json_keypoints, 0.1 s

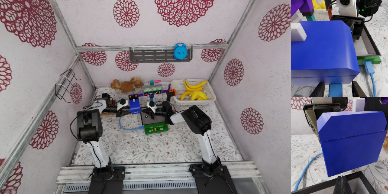R 390 80 107, 19 97 -12, 98 -19 2, 0. L 381 190 134, 12 -90 -43, -99 -11 -6, 42. Camera -121 67 881, 64 -1 -77, -3 -100 -2
{"right": {"points": [366.6, -36.6, 120.8, 379.7, 82.3, 106.8, 399.4, 78.5, 107.2]}, "left": {"points": [365.9, 297.5, 185.5, 350.1, 186.6, 132.5, 411.3, 193.2, 136.4]}}

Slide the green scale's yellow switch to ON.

{"right": {"points": [352.9, -84.0, 165.2, 368.7, 34.9, 154.5, 388.3, 30.7, 155.6]}, "left": {"points": [346.5, 324.3, 207.5, 337.9, 214.8, 150.2, 398.8, 226.1, 152.9]}}
